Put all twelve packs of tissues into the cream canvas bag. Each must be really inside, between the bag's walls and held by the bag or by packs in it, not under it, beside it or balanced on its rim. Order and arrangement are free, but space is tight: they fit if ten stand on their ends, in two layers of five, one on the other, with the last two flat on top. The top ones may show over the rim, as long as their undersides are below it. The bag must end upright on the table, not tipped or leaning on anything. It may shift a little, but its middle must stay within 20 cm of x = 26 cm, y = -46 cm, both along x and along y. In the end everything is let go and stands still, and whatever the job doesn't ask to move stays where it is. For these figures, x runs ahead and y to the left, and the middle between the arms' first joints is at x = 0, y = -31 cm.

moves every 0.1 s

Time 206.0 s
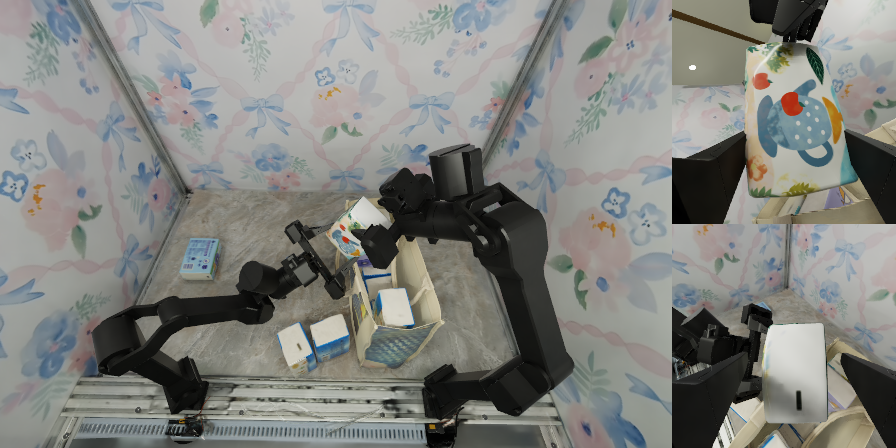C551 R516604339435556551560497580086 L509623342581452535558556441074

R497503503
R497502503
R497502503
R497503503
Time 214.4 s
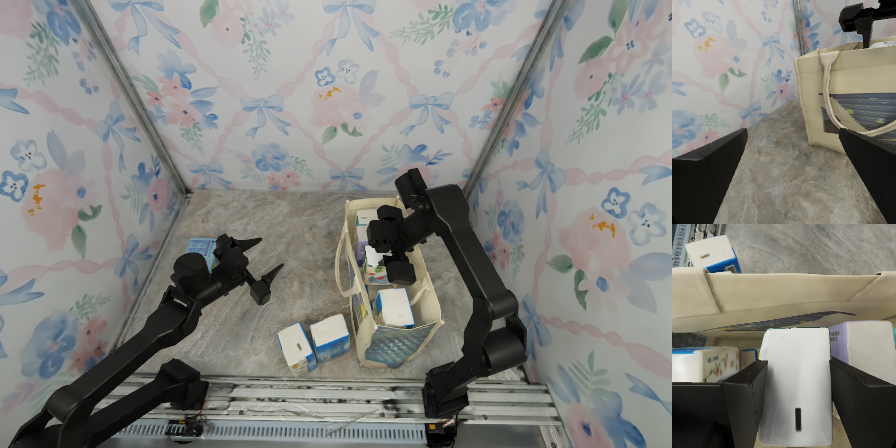C551 R527651346456590508494488599039 L462653353570514570567520429085

R500502504 L497502501497499500500
R500502505 L497502502
R499502505 L497502502498499501500
R500502504499500500490 L497502502497499501500
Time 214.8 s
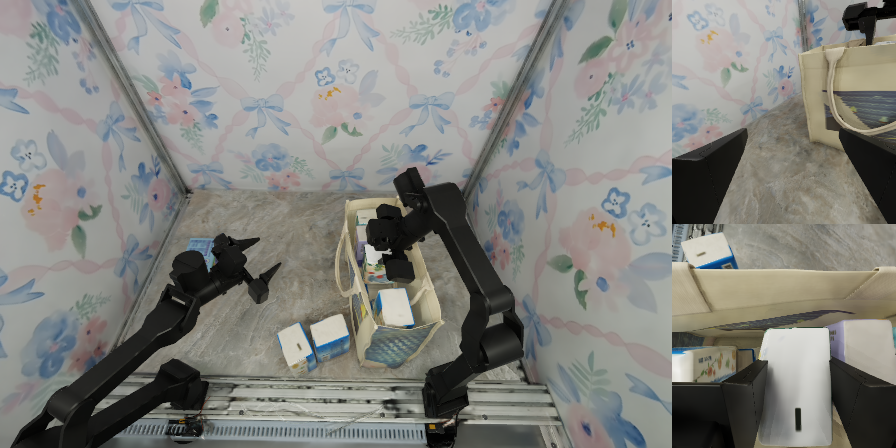C551 R526652348457590508494489599039 L461654354569517570568518429085

R500502504 L497502501497499501500
R499502505 L496502502
R499502504499499500490 L497503502498499501500
R500501503 L497502501
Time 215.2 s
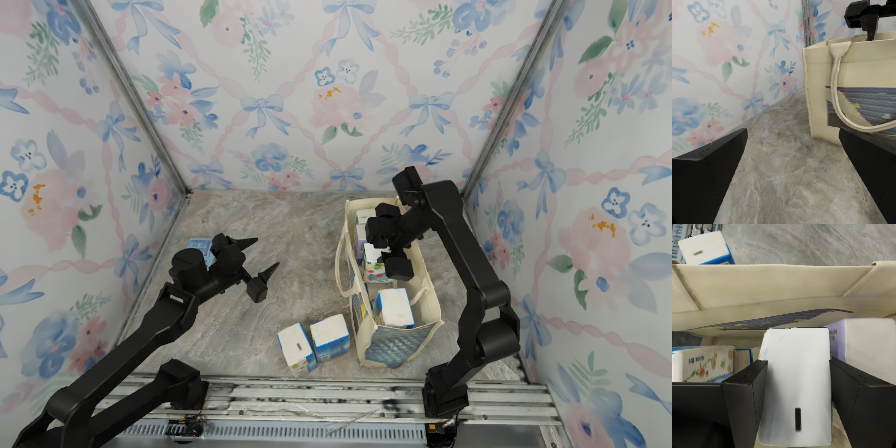C551 R526653349457590506494490599039 L459655354568520571569517429085

L499501500
hold
hold
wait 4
L500501502498499500500
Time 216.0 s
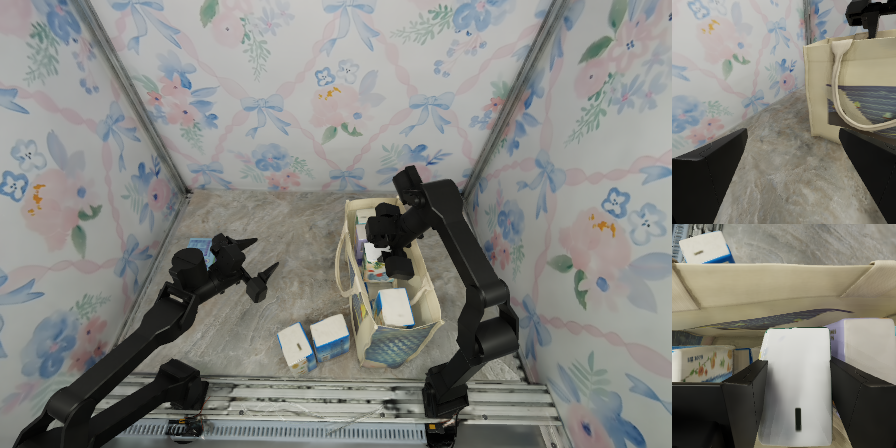C551 R526653350457590506493490599039 L459655354567521571569516430085

L496502508496497501500
L491504517493494503500
L486508525488491505500
L480511531485489506500
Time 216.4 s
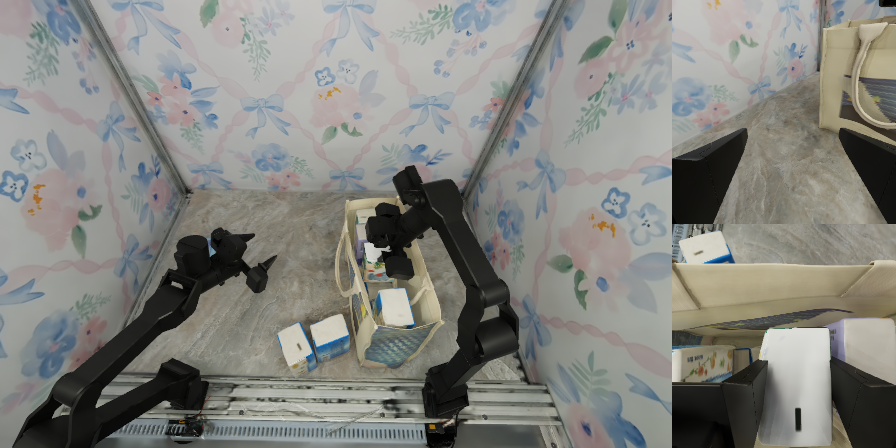C551 R527653350457590506493490599039 L455658362560533573574512434085

L474516535482486507500
L468519538480484507500
L463522538477483507500
L457525535476482508500
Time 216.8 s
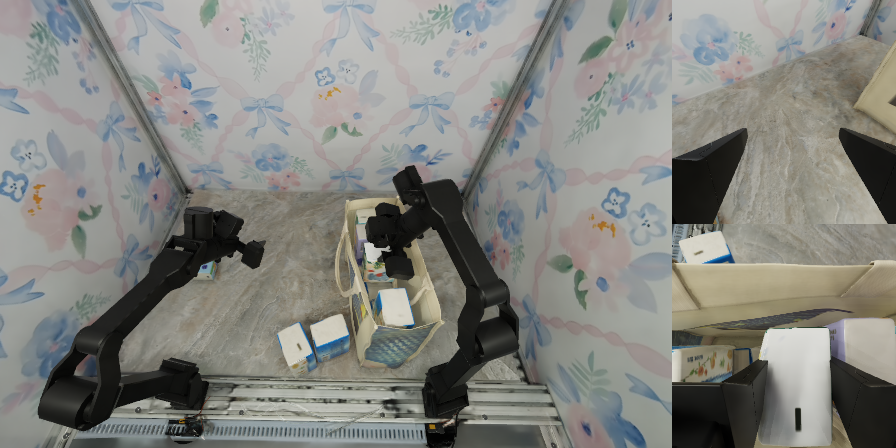C551 R526653350457590506493490599039 L444665375541556571585504447085

L452529531474482508500
L448531526473482508500
L445532520473482507500
L445531513474482506500
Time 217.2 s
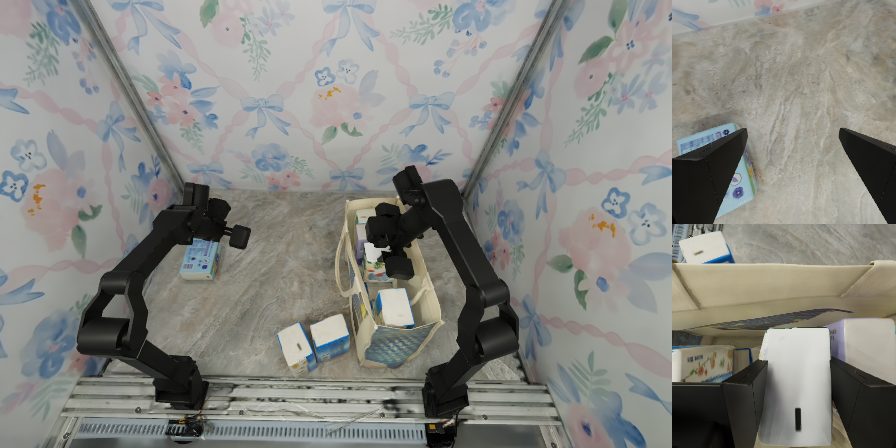C551 R526653350457590506493490599039 L424678385518583552595499469085

L447531507474483505500
L449529501475485505500
L453526497477487504500
L458523494479489503500
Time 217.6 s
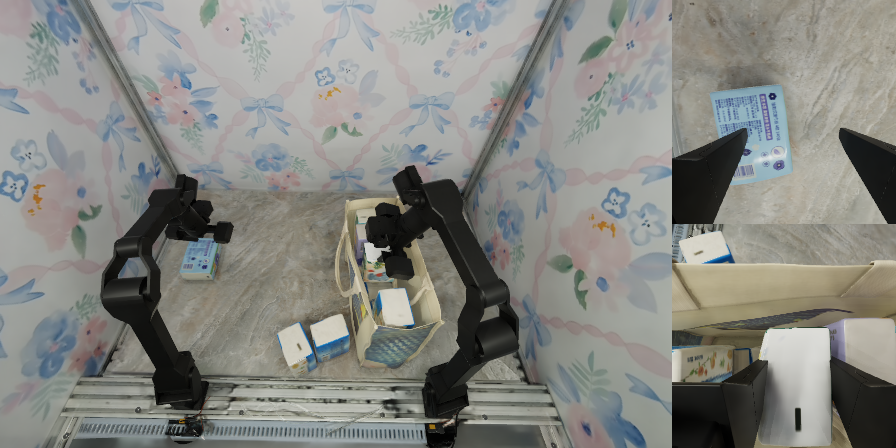C551 R526653350457590506493490599039 L401691386503598519600499492085

L464519492482490502500
L472515491485492501500
L479510493489494501500
L488506496494497501500
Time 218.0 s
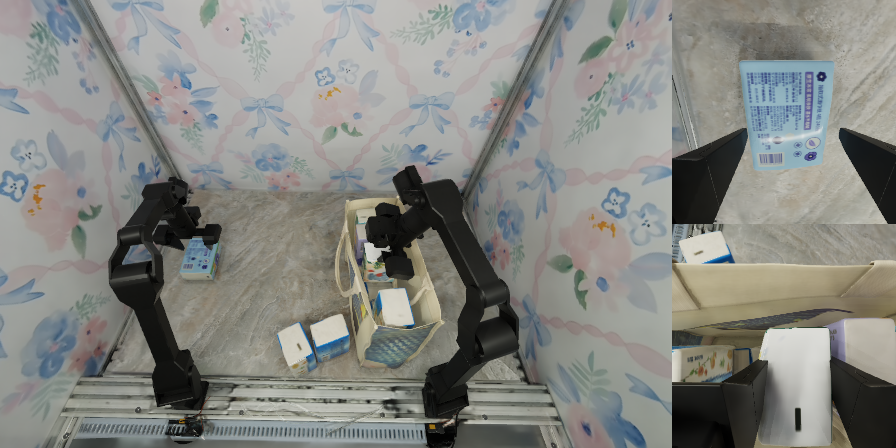C551 R526653350457590506493490599039 L391696382500600500600500502085

L495502499
hold
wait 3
L499504500
L500508500
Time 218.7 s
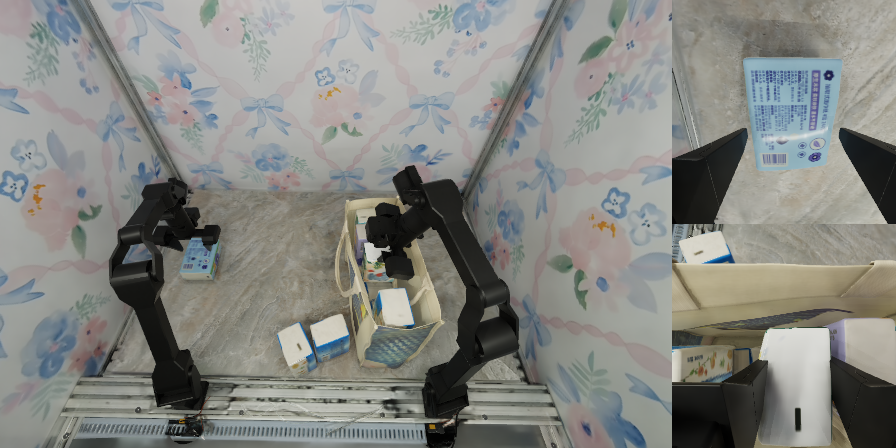C551 R526653350457590506493490599039 L390697382499600499600501503085

L500510500
L500510500
L499510500
L500510500
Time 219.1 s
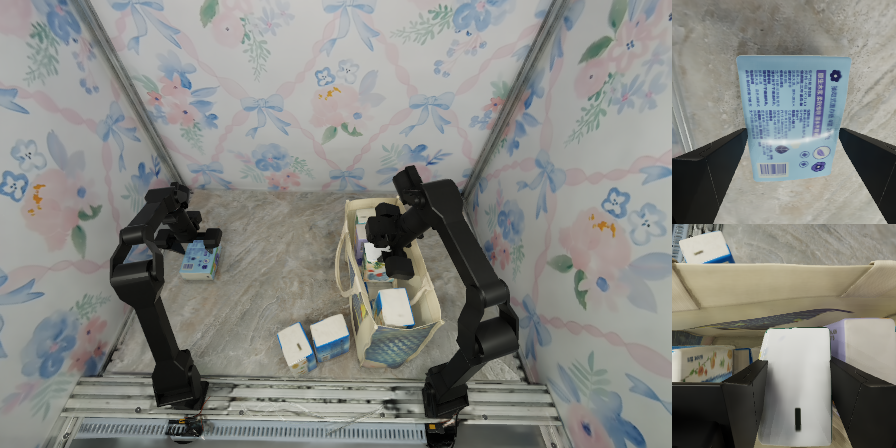C551 R526653350457590506493490599039 L390701382499600499600501503085

L500509500
L500509499
L500508500
L500507500
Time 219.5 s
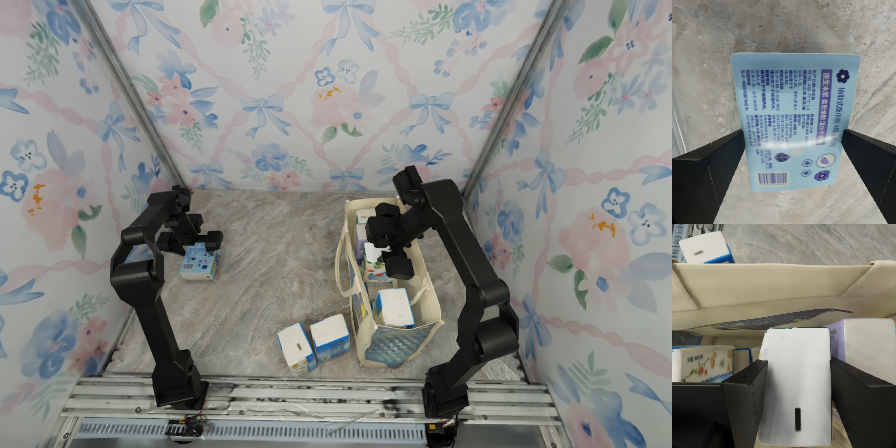C551 R526653350457590506493490599039 L390704382499600500600501503085

L500506499
L500506499
L500506500
L501507500
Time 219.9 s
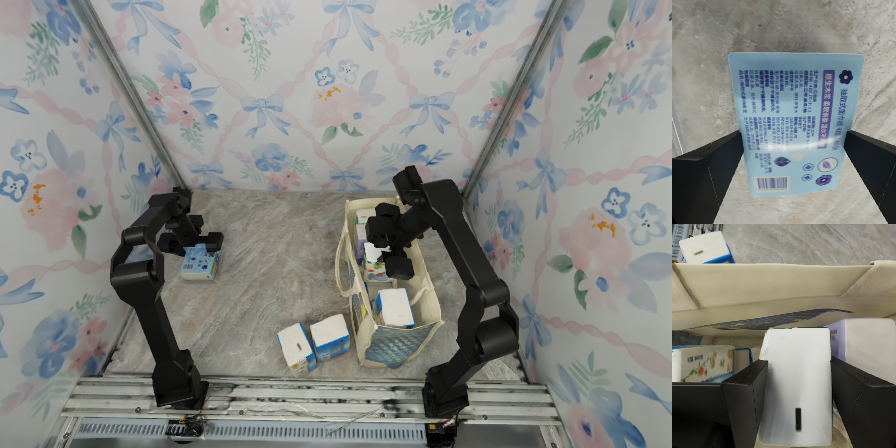C551 R526653350457590506493490599039 L390706382499600500600501503085

L501507499
L500507499
L500507499
L500508499
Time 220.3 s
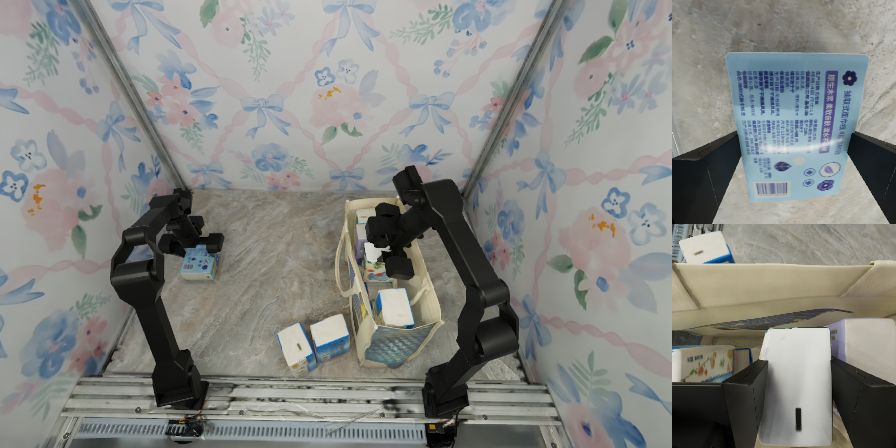C551 R526653350457590506493490599039 L390707382499600501600501503086

L500508499
L500508498
L501508499
L501508498
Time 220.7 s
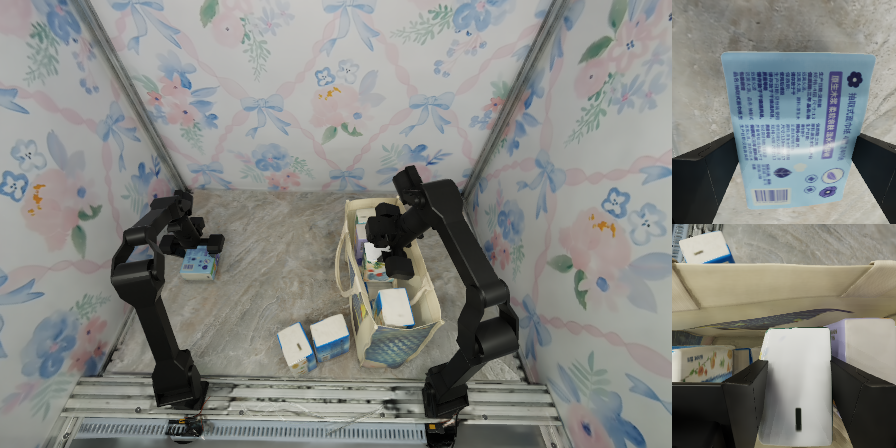C551 R526653350457590506493490599039 L390709383499600501600501503086

L501506498
L500505498
L500504498
L500503498
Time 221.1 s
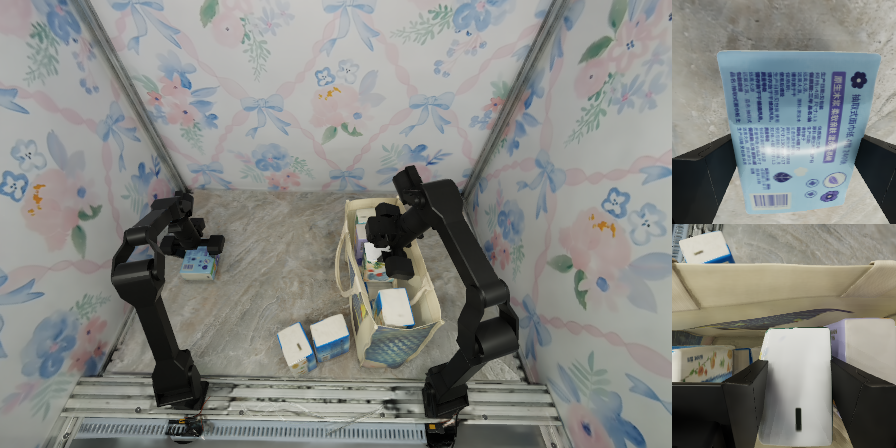C551 R526653350457590506493490599039 L390709382499600501600501503086

L501503499
L501503499
L501503499
L500502499
L500502498
R499500500500500500521 L500502499499500500460
R499500500500500500521 L501503499499500500460
R500501500500501499520 L501502499499499499460
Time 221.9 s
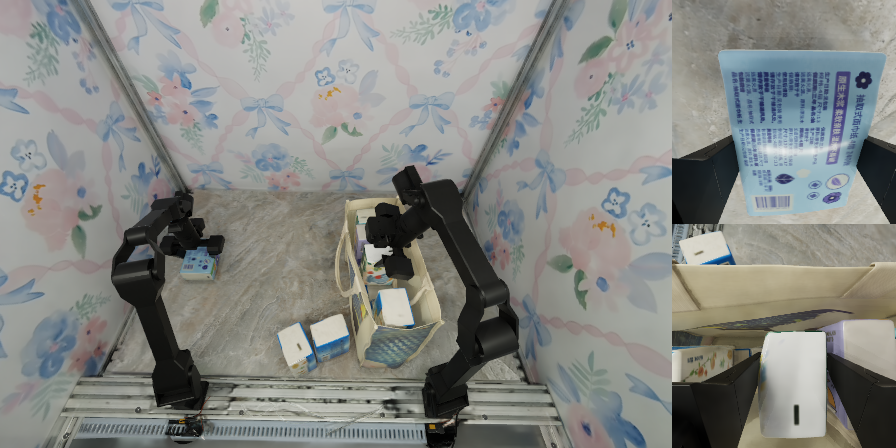C551 R526653350457590506493490599059 L390710382499600500600501503080

L501502498499500499460
L501502499499500500460
L500502499
L500502499
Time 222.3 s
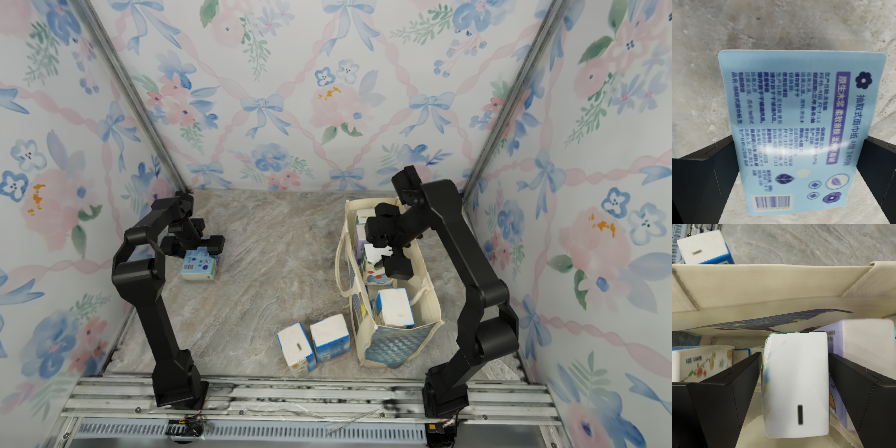C551 R526653350457590506493490599060 L390710382499600500600501503080

R499493499506495500500 L501494499
R498485498512491500500 L501486498
R497480497516489499500 L501481500
R497480498517489499500 L500479501
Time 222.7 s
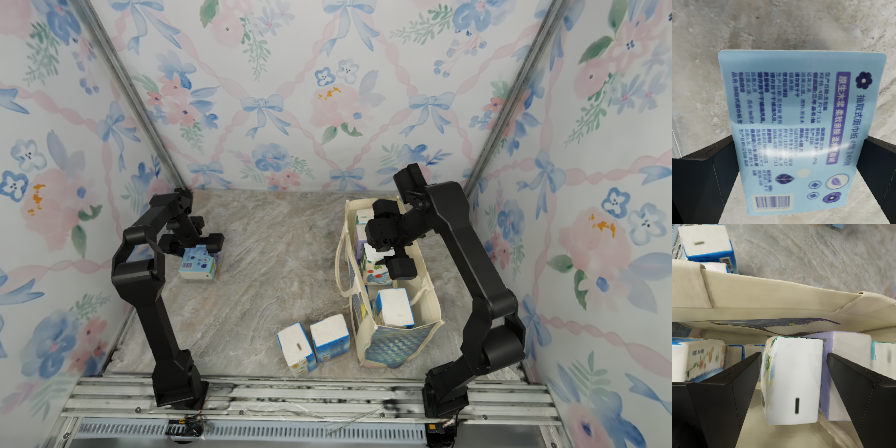C551 R525647349456589515482475595060 L390706382499600498600501503080

R497481497517488498526 L505482500501499499490
R496481495518487498526 L512486498
R497485494515489498514 L513491497500499498490
R497487494513491499500 L513493497
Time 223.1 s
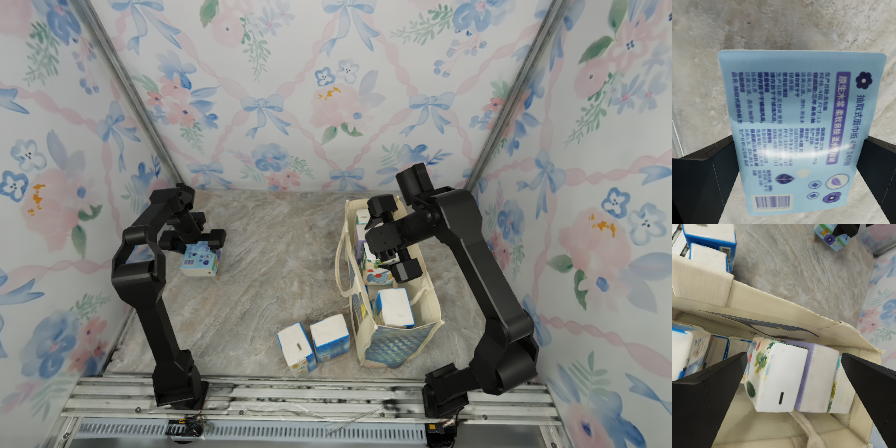C551 R524641347454585527467455583086 L394701381501600498600499504080

R498490493512491498500 L512495498500499498490
R498490492513491498500 L512494498
R498490492513491498500 L513494498500499498490
R498490492513491498500 L514494497
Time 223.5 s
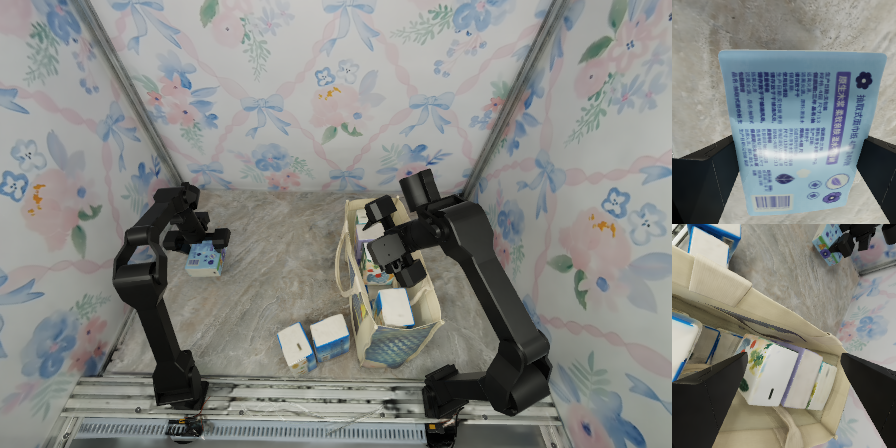C551 R523637345453581535457444571086 L398700380502600497600498505080

R499492493510493498500 L511495498500498499490
R499492493510493498500 L511495498500498498490
R498492492511493498500 L512494498
R498493492510493498500 L511494498500499498490
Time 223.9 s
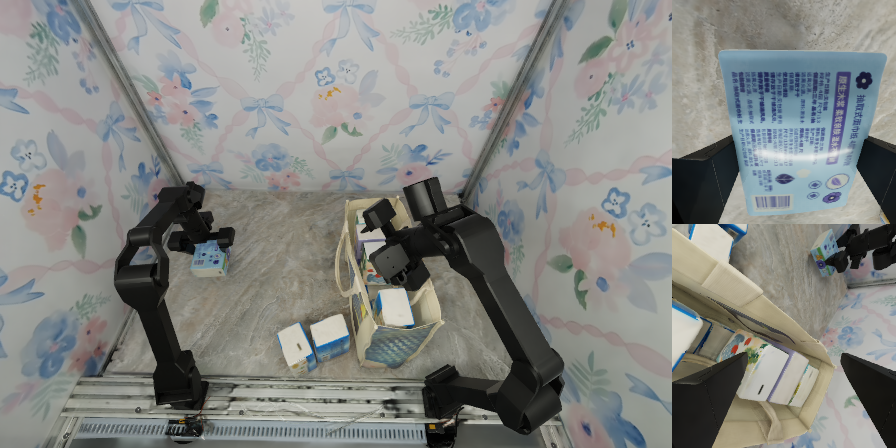C551 R522633341450576542448435555086 L404698379505600497600495507080

R498493492511493498500 L512495497
R499492491512492498500 L512494497500499498490
R499493492510493498500 L511494498
R499494492510493498500 L511494498500498498490
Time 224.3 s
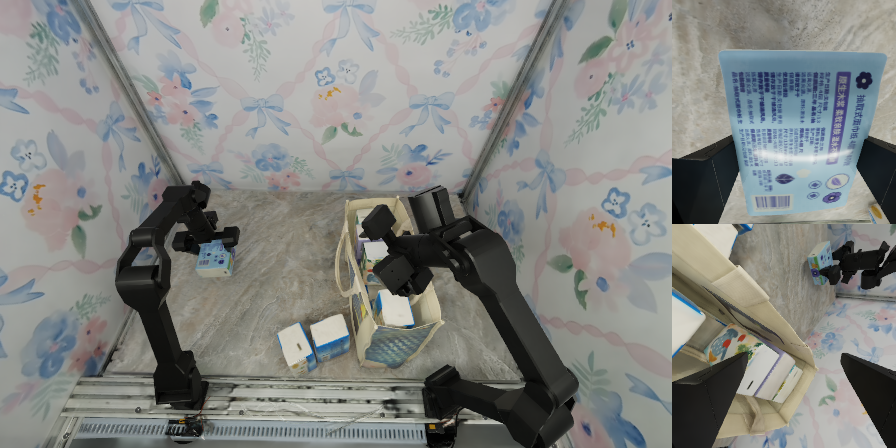C551 R522631338447571547441430540086 L408696378507600496599494508080

R498493491512492498500 L512494498
R498494492510493498500 L511494498500498498490
R499494492510494497500 L511493498
R499494492510494497500 L511493498500499498490
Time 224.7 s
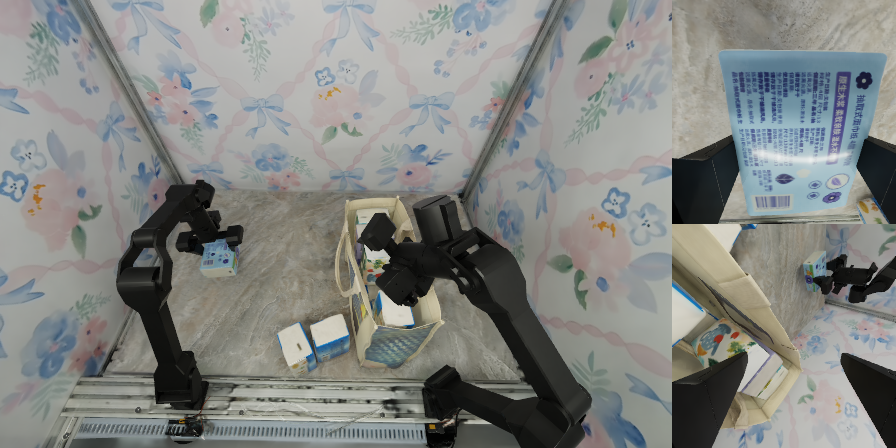C551 R521628334445565552436427523086 L413694377509600496599492511080

R500494492511493498500 L511492498500499498490
R500494493510494498500 L509493498500498498490
R499496493508494498500 L508494499
R498496493508495498500 L508494499500499498490
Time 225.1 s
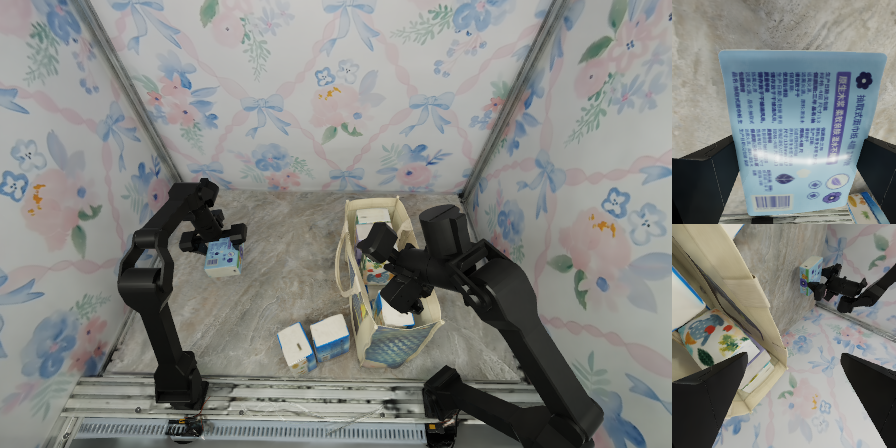C551 R521626331441560555432427507086 L416692376511599495599490512080

R500496495507496498500 L508495499
R499497496505497499500 L505496500
R500497496505497499500 L504496500
R499497495506496499500 L504496500501499499490
